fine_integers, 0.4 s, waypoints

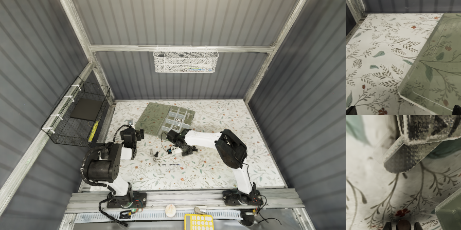R 284 -35 17, 27 -23 -93, 95 21 23, 22. L 399 326 81, 89 19 -42, 16 -98 -9, 94. Camera -129 71 877, 63 -1 -77, -2 -100 0
28446,-3453,1687,17808,21328,-20,2170,39877,32647,8066,-25098,-1353,-15963,9400

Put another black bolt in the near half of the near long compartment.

28355,-3630,1633,17904,21315,-58,812,39891,32675,8105,-25084,-1367,-15975,9400
